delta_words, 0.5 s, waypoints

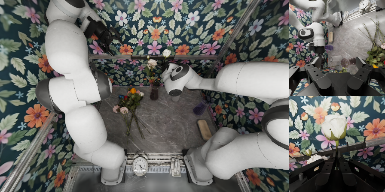R 149 464 678, -6 9 99, 97 26 4, 3. L -158 312 583, 64 70 -30, -74 68 0, 85. Camera 916, 0 79 61, 100 0 0

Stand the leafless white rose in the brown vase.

R left 3 down 60 away 28 tipnear 4 ccw 1 tipleft 2 open 19 L right 0
